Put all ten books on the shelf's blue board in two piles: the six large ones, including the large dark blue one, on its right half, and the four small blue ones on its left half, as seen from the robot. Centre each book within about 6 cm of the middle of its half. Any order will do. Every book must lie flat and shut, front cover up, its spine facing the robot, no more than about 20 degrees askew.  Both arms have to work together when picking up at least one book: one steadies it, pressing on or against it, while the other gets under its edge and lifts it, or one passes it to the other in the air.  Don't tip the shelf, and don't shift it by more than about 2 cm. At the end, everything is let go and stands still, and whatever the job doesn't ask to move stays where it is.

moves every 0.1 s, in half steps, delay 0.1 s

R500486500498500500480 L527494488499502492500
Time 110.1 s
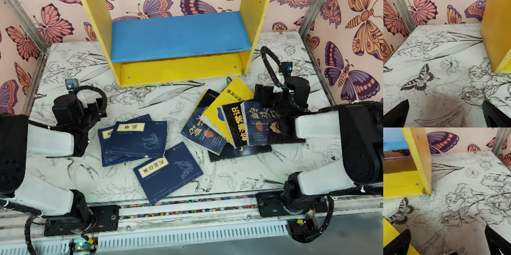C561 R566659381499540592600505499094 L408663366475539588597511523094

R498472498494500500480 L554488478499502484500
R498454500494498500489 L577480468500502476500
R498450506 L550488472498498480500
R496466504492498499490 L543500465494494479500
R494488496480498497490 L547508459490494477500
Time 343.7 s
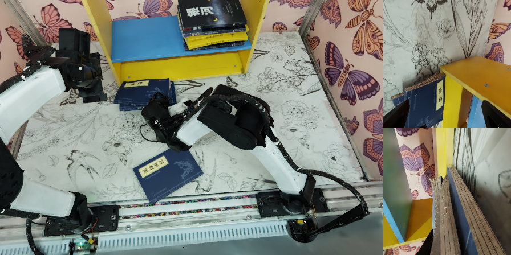C561 R468669378483525595503597475031 L424642372487579560488439578093

L520582415456512493500
L524586418457512491500
L528588420457512491500
L530590422457510491500
L530588424457510491500
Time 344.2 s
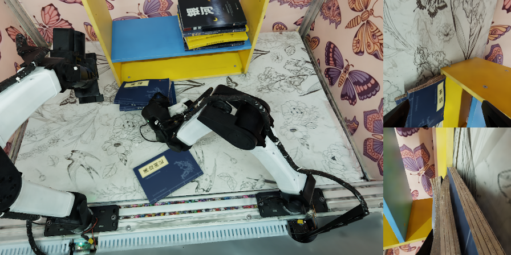C561 R468669378483525595503597475031 L423642371487579559489439579093

L530586424457510491500
L525578430460508493500
L518558445468506496500
L511540461476502496500
L506526472484500499500
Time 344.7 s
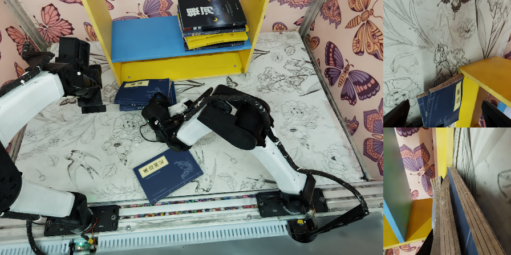C561 R468669378483525595503597475031 L425650364492587549490450586093

L501516482490500499500
L499508490494500500500
L498504496
hold
hold
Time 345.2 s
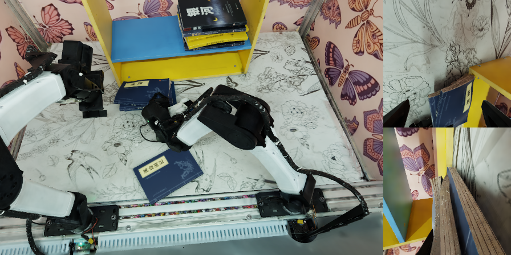C561 R468669378483525595503597475031 L426653361493590544490456589093

L498498504
L498498504
hold
L500498502
L500496502
hold
L500496502
R500476496512500499490 L487468485
R503452490524500502490 L474440468
R504438468526500502490 L467418457
R504424450526502504490 L463402455
R499422454521502508490 L473422462
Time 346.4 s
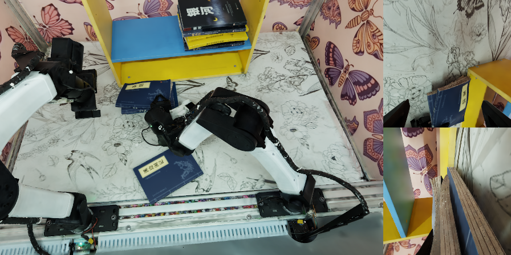C561 R470669374483521596506598480031 L422646357493590544488455589093

R498408448521500510490 L475434456
R500398448519500515490 L476436450496504502500
R501396458519502519490 L477440456
R501372480518500523490 L488454469
R506348502518500529490 L495476482
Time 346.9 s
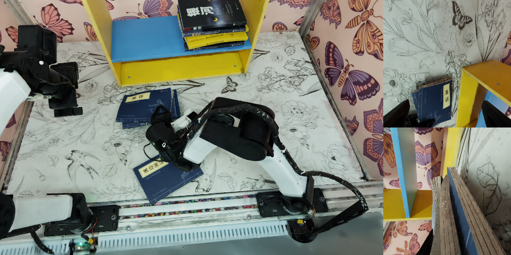C561 R472666362481519596516597484031 L417633351492589545488455588093

R505356512516502531490 L499488490
R499368514516502533490 L498488496
R502374522514500531490 L498486500
R508372527510498525490 L498486500
R512360531510498527490 L500486502
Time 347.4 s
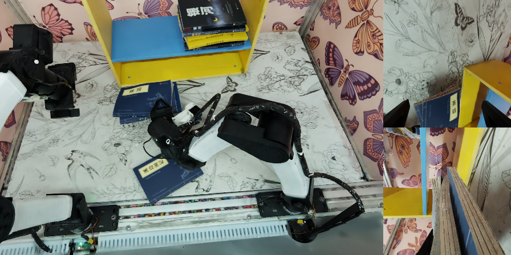C561 R474653361480516597514598487031 L417632349492590543489456589093

R504368526512496529490 L500492500
R499378520512494529490 L500494500
R495396516510494525490
R495398516510494525490
R497394518512496527490
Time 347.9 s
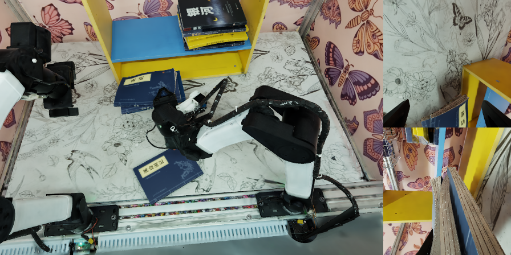C561 R477644364479516596514598487031 L417631349493590544490455589093

R497390518514496529490
R495390516514496531490
R493392516514496531490
R493390516514496531490
R493390516514496531490
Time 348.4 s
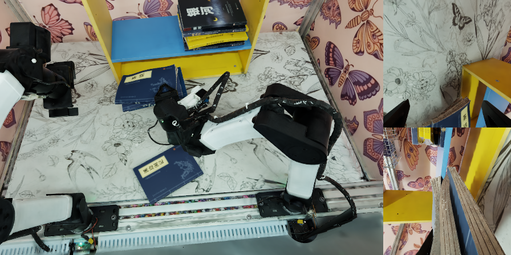C561 R478641365478517596516598486031 L417631349493589544490455589093

R493390516516498533490
R491392515516498533490
R489396515515498535490
R489398515515498535490
R489396513515498535490
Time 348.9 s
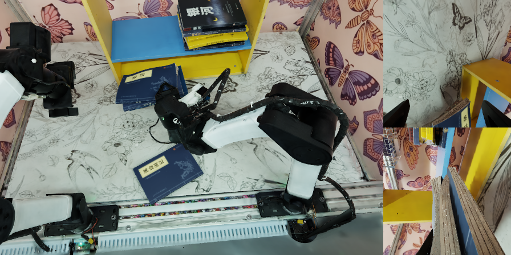C561 R478640365477518596518597486031 L417631349493589544490455589093

R489394513517500535490
R489394513517500535490
R489400513515500535490
R491418509514500531490
R494446506510500523490
